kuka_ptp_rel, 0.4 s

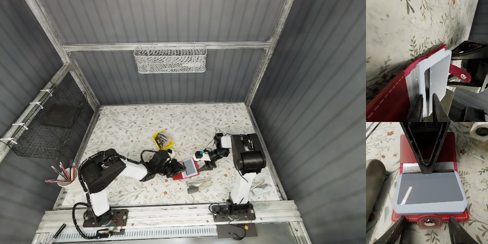R joints 3 107 51 -44 -49 -102, 243 -161 15, -17 75 -64, 98 20 -3, 54. L joints -51 109 40 33 23 -75, 224 -72 19, 17 -82 -55, 13 -53 84, 13. Camera -137 -67 886, 63 -1 -78, -4 -100 -1

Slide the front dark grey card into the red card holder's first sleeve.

R: PTP_REL {A1 -0.01, A2 0.14, A3 0.35, A4 -0.59, A5 -0.04, A6 -0.31}
R: GRIP(55.1)
L: PTP_REL {A1 0.80, A2 -2.73, A3 -1.91, A4 -1.57, A5 0.70, A6 0.92}
L: GRIP(10.7)
